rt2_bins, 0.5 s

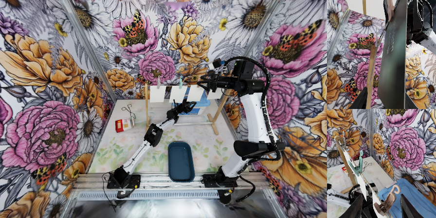R 419 -157 470, 54 80 -26, 84 -53 8, 55. L 432 -165 293, -5 -70 71, -97 19 13, 46. Camera -67 58 795, 65 -1 -76, -1 -100 0

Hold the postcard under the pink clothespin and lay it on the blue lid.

0 131 135 125 128 128 128 111 127 127 135 129 129 130 133
